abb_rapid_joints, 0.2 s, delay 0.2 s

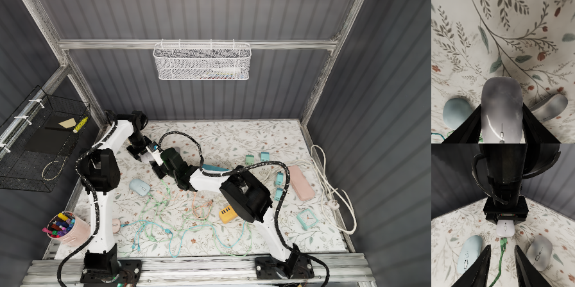R joints 52 126 87 18 3 0, 391 188 141, 60 71 -37, 76 -64 1, 39. L joints -4 137 122 -73 1 -51, 472 268 61, 3 -1 -100, 72 -69 3, 57. Camera -124 -63 885, 63 -1 -78, -2 -100 0
T_ROB_R: MoveAbsJ [51.9,126.3,87.3,18.2,2.7,-0.5], vmax, fine, tool0;
T_ROB_R: g_MoveTo 38.9;
T_ROB_L: MoveAbsJ [-4.1,136.7,122.3,-73.3,0.6,-51.0], vmax, fine, tool0;
T_ROB_L: g_MoveTo 57.1;

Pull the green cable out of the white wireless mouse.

T_ROB_R: MoveAbsJ [51.8,129.5,89.6,17.8,2.6,-0.3], vmax, fine, tool0;
T_ROB_R: g_MoveTo 38.6;
T_ROB_L: MoveAbsJ [-3.4,138.3,125.5,-78.0,2.8,-53.7], vmax, fine, tool0;
T_ROB_L: g_MoveTo 15.9;
